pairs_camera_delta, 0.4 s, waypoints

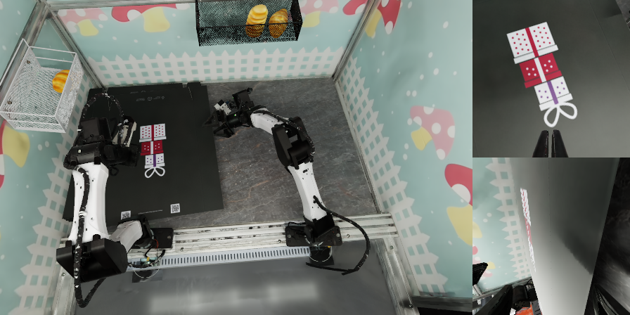R -110 -118 1067, -92 31 25, 36 39 85, 72. L -343 -18 865, 11 -7 99, 98 19 -9, 0. Camera 965, 1 -46 -89

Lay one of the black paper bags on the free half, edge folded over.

R: position x=-5 y=+0 z=+2 rotation rx=-0.5 ry=+1.0 rz=+0.3 grip=+1 | L: position x=+0 y=+0 z=+0 grip=+1
